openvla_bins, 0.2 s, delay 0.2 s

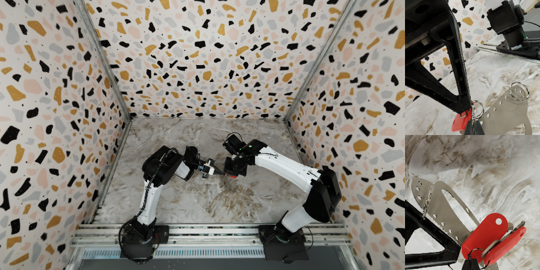R 129 184 810, -23 54 81, 94 33 4, 2. L 101 192 830, 92 31 -23, -34 93 -11, 2. Camera 874, 3 -64 -76

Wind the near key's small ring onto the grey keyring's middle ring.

128 128 128 129 129 128 0 128 128 128 128 127 128 0
